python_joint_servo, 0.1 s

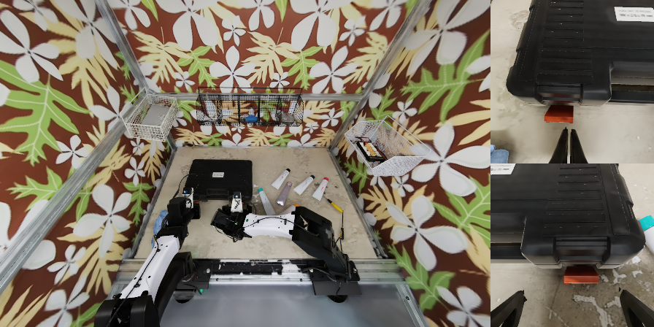R joints 71 125 85 -27 48 61, 264 101 60, 78 1 -63, 0 -100 -2, 93. L joints 5 51 14 -4 2 2, 269 318 79, 75 2 -66, 2 -100 0, 4. Camera -45 63 797, 63 0 -78, 0 -100 0
right.servo_j([1.243, 2.183, 1.477, -0.463, 0.840, 1.073])
right.gripper.move(0.093)
left.servo_j([0.092, 0.890, 0.246, -0.069, 0.040, 0.033])
left.gripper.move(0.004)

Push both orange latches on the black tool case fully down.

right.servo_j([1.208, 2.018, 1.309, -0.310, 0.724, 0.808])
